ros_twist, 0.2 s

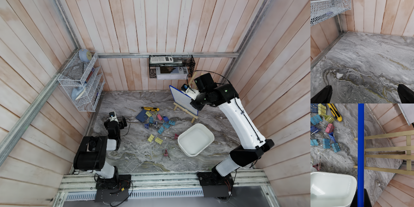R 341 -174 329, 56 6 -83, 67 -63 40, 6. L 386 338 92, 93 21 -30, 22 -97 0, 94. Camera -121 65 884, 63 -2 -78, -3 -100 0

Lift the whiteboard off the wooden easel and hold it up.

right_twist: {linear: {x: -0.002, y: 0.001, z: 0.023}, angular: {x: 0.00, y: 0.00, z: 0.00}}
right_gripper: {position: 0.000}
left_twist: {linear: {x: 0.000, y: 0.000, z: 0.000}, angular: {x: 0.00, y: 0.00, z: 0.00}}
left_gripper: {position: 0.094}
